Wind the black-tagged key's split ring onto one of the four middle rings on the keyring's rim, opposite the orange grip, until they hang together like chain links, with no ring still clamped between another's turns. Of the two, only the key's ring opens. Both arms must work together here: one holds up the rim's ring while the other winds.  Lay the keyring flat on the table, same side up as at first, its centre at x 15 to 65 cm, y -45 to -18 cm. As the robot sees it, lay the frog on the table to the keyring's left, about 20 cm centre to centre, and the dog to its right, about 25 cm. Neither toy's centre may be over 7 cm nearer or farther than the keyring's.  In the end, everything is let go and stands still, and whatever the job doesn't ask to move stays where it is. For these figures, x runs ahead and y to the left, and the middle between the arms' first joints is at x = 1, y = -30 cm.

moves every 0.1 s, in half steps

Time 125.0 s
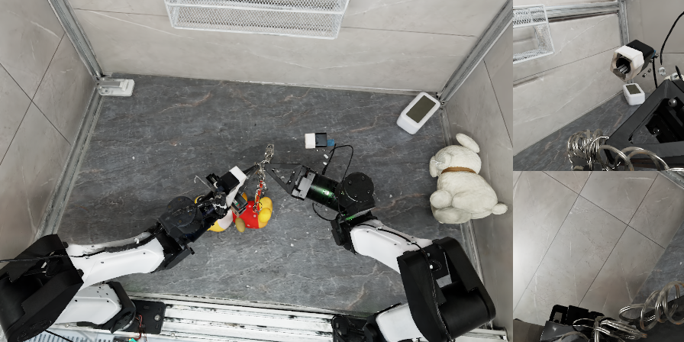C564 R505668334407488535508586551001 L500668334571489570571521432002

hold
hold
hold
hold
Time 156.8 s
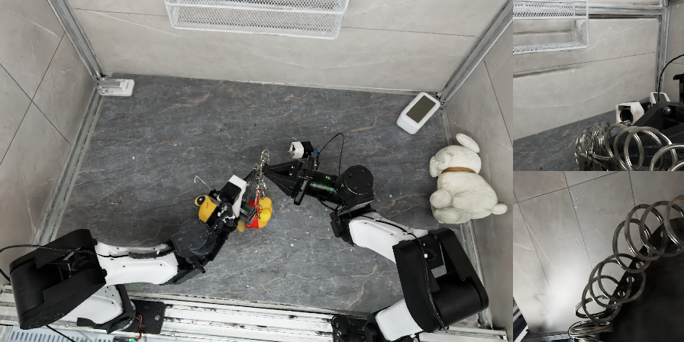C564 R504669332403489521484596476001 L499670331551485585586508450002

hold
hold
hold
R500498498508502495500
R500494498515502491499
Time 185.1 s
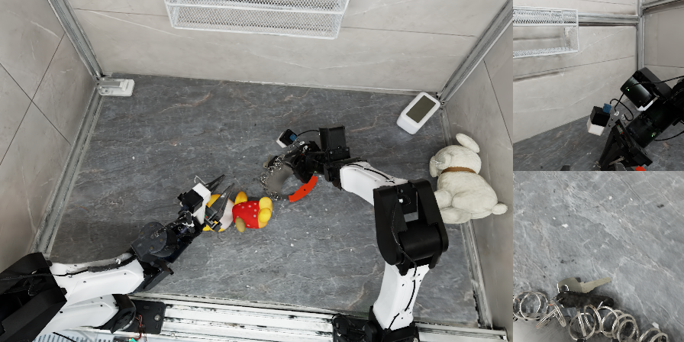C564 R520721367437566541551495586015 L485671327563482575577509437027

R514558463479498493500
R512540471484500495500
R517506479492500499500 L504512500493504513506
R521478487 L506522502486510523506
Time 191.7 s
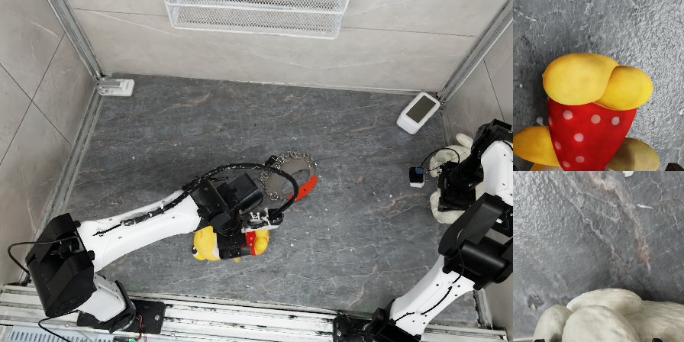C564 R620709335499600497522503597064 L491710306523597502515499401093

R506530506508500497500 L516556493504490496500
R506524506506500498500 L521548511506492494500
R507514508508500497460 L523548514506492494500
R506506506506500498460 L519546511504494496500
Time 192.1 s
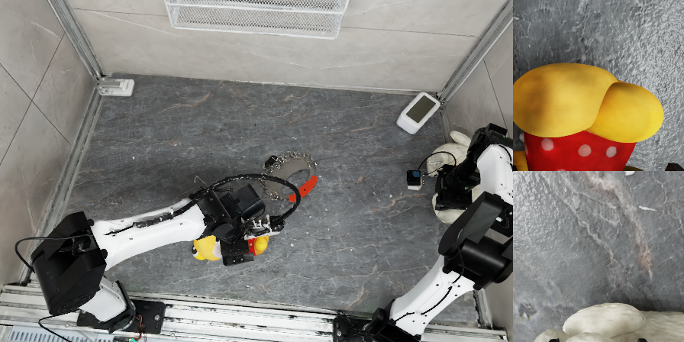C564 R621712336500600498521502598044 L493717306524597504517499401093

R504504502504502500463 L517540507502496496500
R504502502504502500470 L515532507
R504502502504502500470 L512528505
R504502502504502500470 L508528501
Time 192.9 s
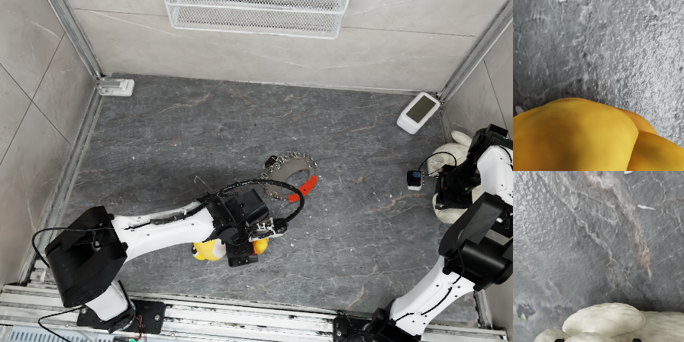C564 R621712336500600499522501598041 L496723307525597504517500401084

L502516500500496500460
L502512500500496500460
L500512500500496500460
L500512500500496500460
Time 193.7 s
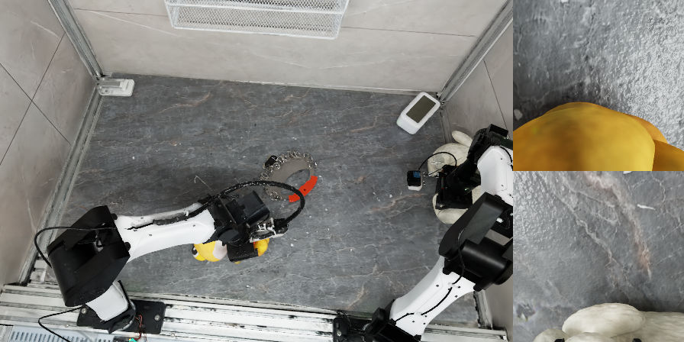C564 R621713336500600499522501598041 L496724307525597506519501402065

L498506498
L498506498
L498506498
L498504498
L498504498
L498504496
L498504498
L498504498
L498504496
L498504496
L498504496
R500470500 L498472496
R500440498 L496440496
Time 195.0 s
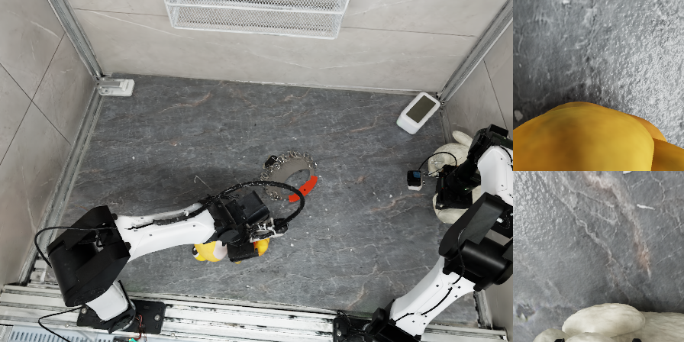C564 R621712336500600499522501598041 L496724307525597506519501402065

R490420501 L493420509498496502490
R476406504 L494404524500492500490
R442426502 L490414553502480496490
R416444498 L481430573504470496490
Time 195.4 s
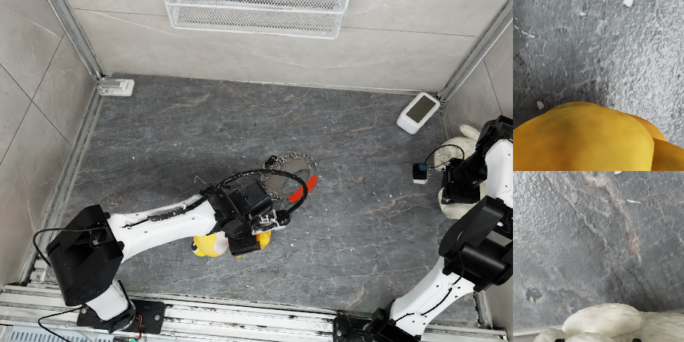C564 R619704336500600500523500597041 L496717311524597505524500403065

R410456500 L475450574502468496490
R406464498 L475460576502468498490
R410470500 L480470582502466500490
R416474500 L480474582502468500490
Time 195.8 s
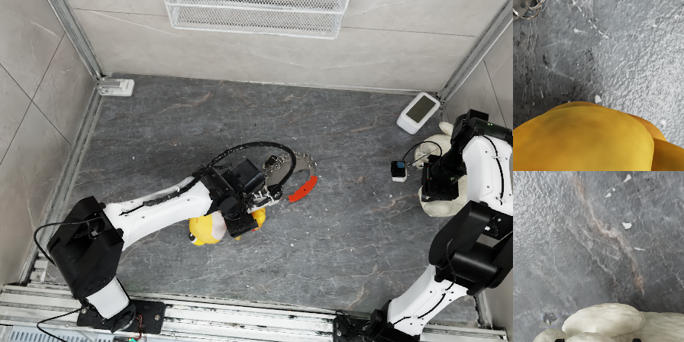C564 R605702337499600498521502598041 L493715322523597509540499409065

R410474504 L480474588504466500490
R410472506506504498490 L478470588504464498490
R416472506506504498490 L480470586504466498490
R414472508506504498490 L476470588504464500490
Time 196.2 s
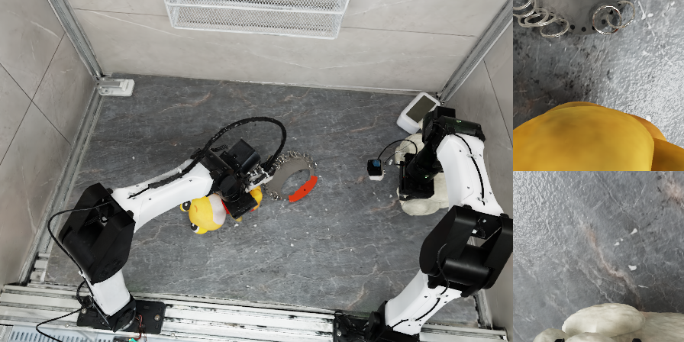C564 R592702337499600497520503598041 L491715334522597512556498417065

R412474508506506498490 L476470590504464500490
R416476506506506498490 L476470584504466500490
R420482503506506498490 L474470588504464500490
R426488503506506498490 L472470590504462502490
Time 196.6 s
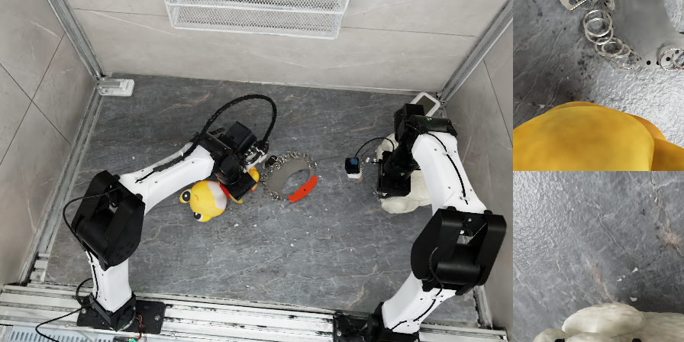C564 R579703338500600497520503598041 L488715347519597516569498428065

R438488504508506497490 L474470584504464502490
R458502505508504499490 L470472586504462502490
R478516505508504499490 L466472585502460502490
R488518505508504499490 L467470580502464502490
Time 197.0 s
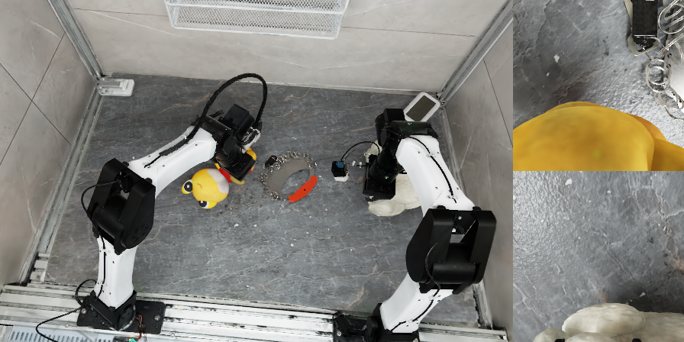C564 R573707337500600496521504598041 L486716360516597520581498442065

R489516509508502499490 L466476583502462502490
R491512515510502499490 L466480583502460502490
R491504515510500499490 L470480564502468502490
R491504513508500499490 L473502540502478504490
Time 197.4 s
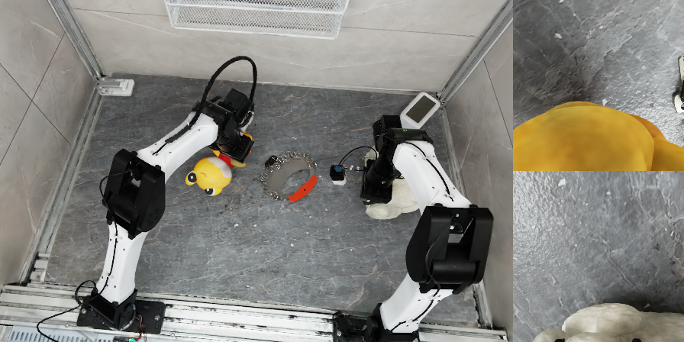C564 R573712337500600497522503598041 L484717372513597522590498456065

R491506511506500500490 L475520518500488504490
R491500509506500500526 L483526511502494502490
R490498505504500498526 L485534513
R492496505504500498521 L485526515504496502490
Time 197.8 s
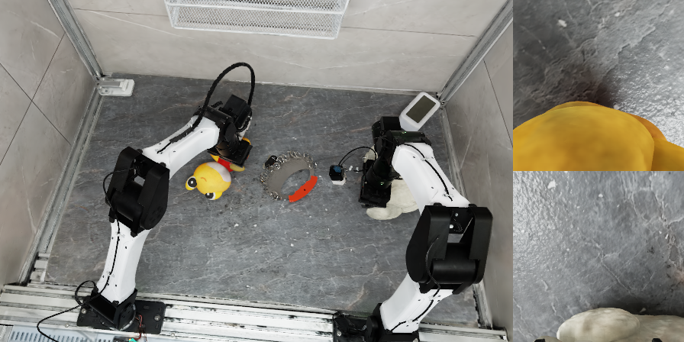C564 R573713338500600500522500597064 L483724371511597520591498459065

R492492501 L487514519506496500490
R492490501 L487506519506496500529
R492490499 L487504517506496502529
R492490499 L485504515504496502525
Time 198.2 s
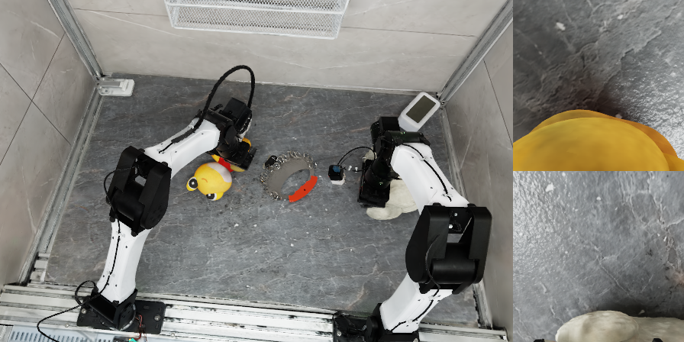C564 R573714339500600500522500597065 L483726372511597521591498459092

R496490498 L485494515
R498490498 L487486515
R500490500 L485482515
R500464500 L487484513
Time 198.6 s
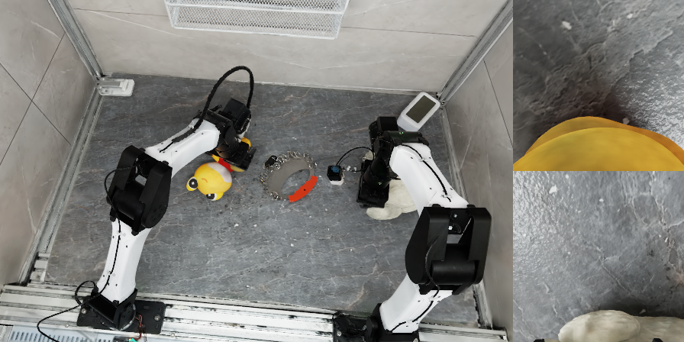C564 R572713338501600500522500597065 L482727373511597521592499460092

R500438500 L493484511
R500414502 L498484506
R500404498 L502484504
R499430490 L502488502
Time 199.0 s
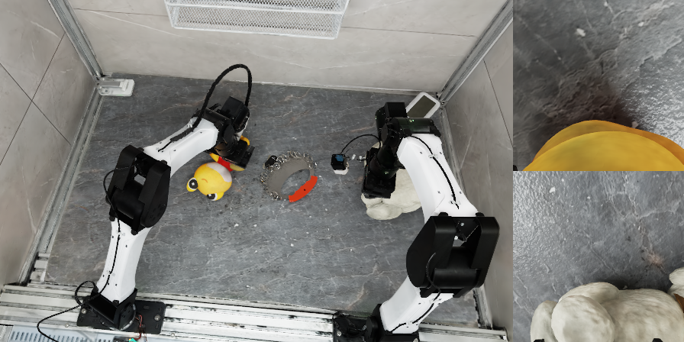C564 R572700341501600504522496597065 L481726374510597523592500461092

R501428484492500501500 L497464492
R501420480490500501500 L495440484
R499438486492498501500 L493414480
R501472486490498501500 L495396482
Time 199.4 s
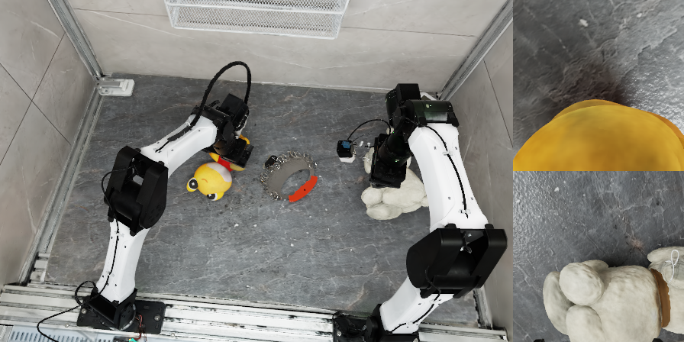C564 R572686340501600506522494597065 L480722372509597521592500461092

R501512482486500501500 L497398484506502498500
R499518490488500501500 L497414484
R500518498492498501500 L495436480
R500518500492498501500 L497450482
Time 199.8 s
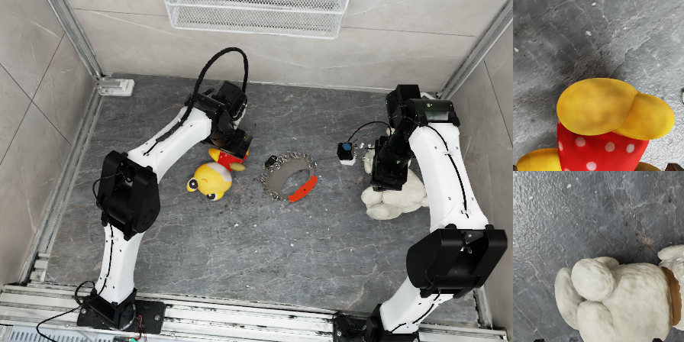C564 R572686338501600503522497597065 L480710372510597523592500461092

R500516502494500500500 L499456482
R500514502 L499456486
R500506502 L501458488
L501456488
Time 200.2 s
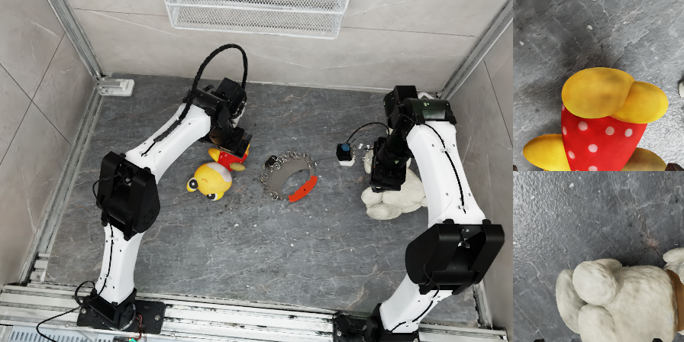C564 R572687338501600500522500597065 L479708371509597522592500461092

L503456490
L503456490
L503460490
L503468490
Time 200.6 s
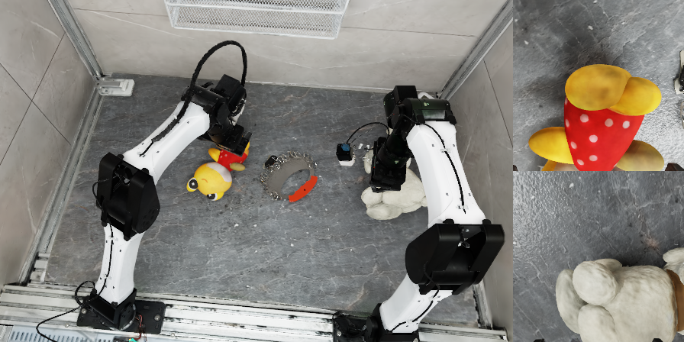C564 R572687338501600500522500597065 L479705371509597522592500461092

L503472490
L505474492
L506474494
L506474494
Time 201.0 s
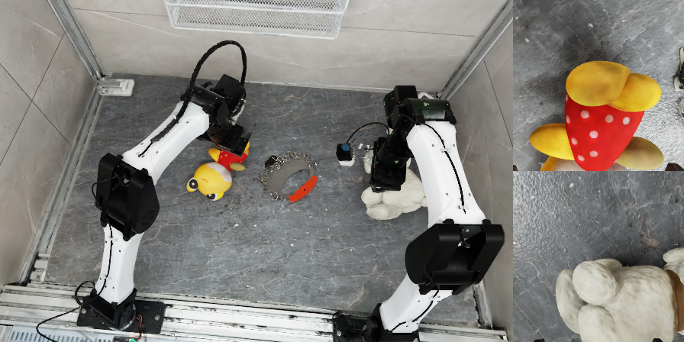C564 R572687338501600500522500597065 L479704370509597522592500461092

L504476496
L502484498
L502496498
L502504498
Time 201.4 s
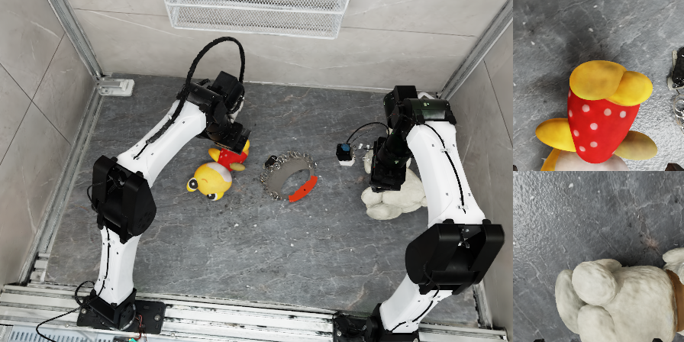C564 R572688339501600500522500597065 L479701370510597524592500461092

L502506498
L502506498
L502506498
L502506498
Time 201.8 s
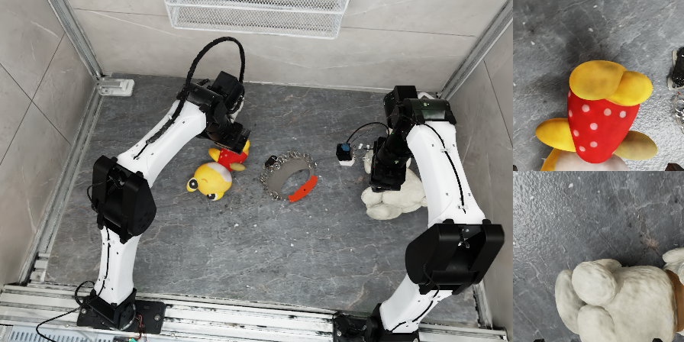C564 R572688339501600500522500597065 L479701370510597524592500461092

L502506498
L502506500
L502506500
L500506500
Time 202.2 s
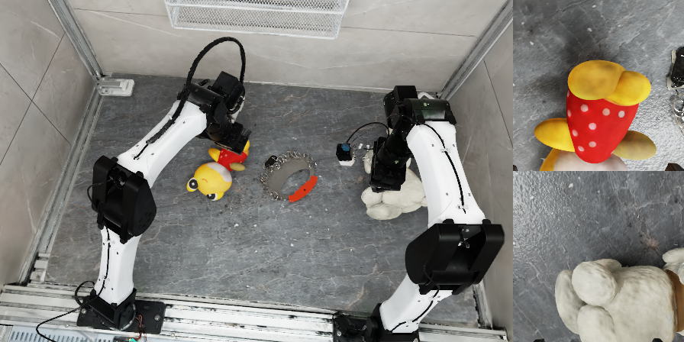C564 R572688339501600500522500597065 L479701370510597524592500461092

L500504500
L500504500
L500504500
L500504500
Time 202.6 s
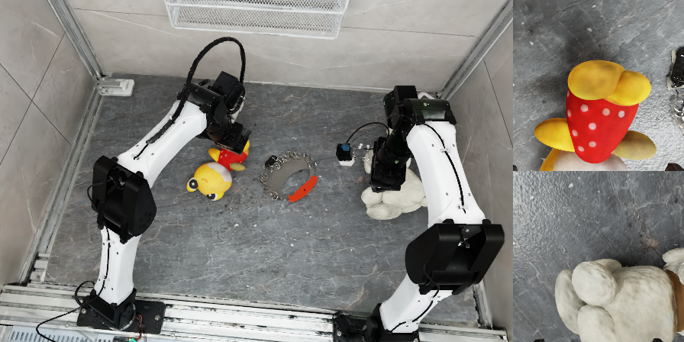C564 R572688339501600500522500597065 L479701370510597524592500461092

L500504500
L500504500
L500504500
hold
L500504500
L500504500
done
